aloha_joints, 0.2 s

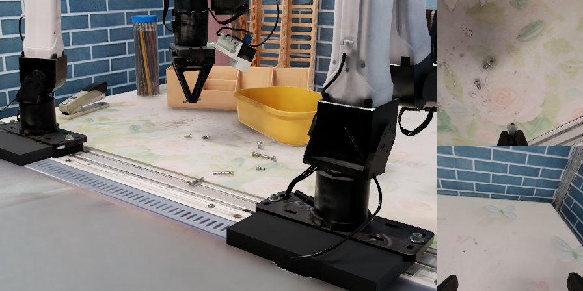R joints -2 88 13 65 4 -8, 367 -331 123, 98 -11 -19, -8 -99 15, 94. L joints -53 94 68 -64 0 -15, 172 78 96, 0 0 -100, -61 -79 0, 3. Camera -539 -562 296, 74 60 -30, 63 -78 0
[-0.919, 1.644, 1.185, -1.115, -0.001, -0.268, 0.04, -0.034, 1.540, 0.220, 1.136, 0.071, -0.135, 1.00]

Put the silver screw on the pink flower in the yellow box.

[-0.902, 1.678, 1.235, -1.124, -0.005, -0.250, 0.00, -0.034, 1.540, 0.220, 1.136, 0.071, -0.135, 1.00]
